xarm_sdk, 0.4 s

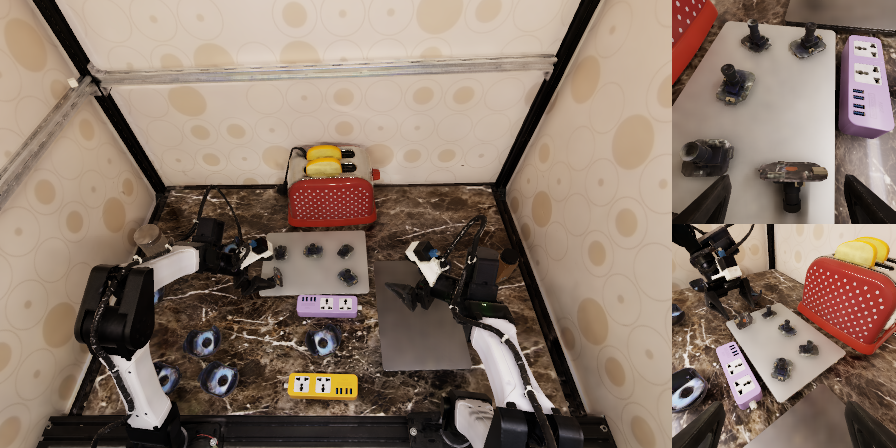R 294 -213 190, 59 74 -31, 78 -62 0, 86. L 387 116 65, 11 -79 -60, -99 -14 0, 83. Camera -110 -72 903, 61 0 -79, -4 -100 -3
right.set_servo_cartesian([294.3, -213.3, 189.7, -179.7, -71.8, 51.2])
right.set_gripper_position(791)
left.set_servo_cartesian([386.8, 115.8, 64.6, -179.5, -52.8, -82.3])
left.set_gripper_position(757)

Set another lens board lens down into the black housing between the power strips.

right.set_servo_cartesian([294.1, -213.1, 189.6, -179.4, -71.8, 51.0])
right.set_gripper_position(796)
left.set_servo_cartesian([384.8, 103.0, 40.3, -181.0, -51.9, -80.8])
left.set_gripper_position(745)
